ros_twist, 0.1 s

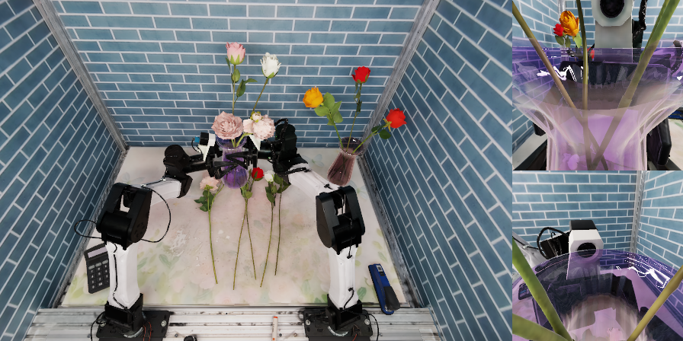R 462 22 296, 10 99 -1, 99 -10 -1, 69. L 461 20 262, 15 -98 12, -99 -14 4, 78. Camera -133 -45 900, 64 -2 -77, -1 -100 2

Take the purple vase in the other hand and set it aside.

right_twist: {linear: {x: -0.007, y: -0.007, z: 0.001}, angular: {x: -0.02, y: 0.12, z: -0.02}}
right_gripper: {position: 0.027}
left_twist: {linear: {x: 0.000, y: 0.027, z: 0.005}, angular: {x: 0.01, y: -0.12, z: 0.03}}
left_gripper: {position: 0.092}
